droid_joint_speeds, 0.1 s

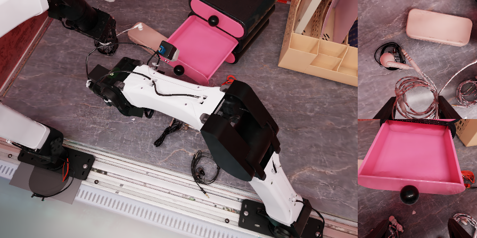R joints 72 128 106 -73 54 90, 260 49 113, 75 -30 -58, -30 -95 9, 69. L joints -5 84 69 -53 3 6, 332 263 146, 37 -10 -93, -22 -98 1, 48. Camera -89 -65 704, 39 11 -92, 27 -96 0

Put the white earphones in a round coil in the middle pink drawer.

[0.05, -0.68, -0.92, 0.97, -0.26, -1.05, 0.00, 0.00, 0.00, 0.00, 0.00, 0.00, 0.00, 0.65]
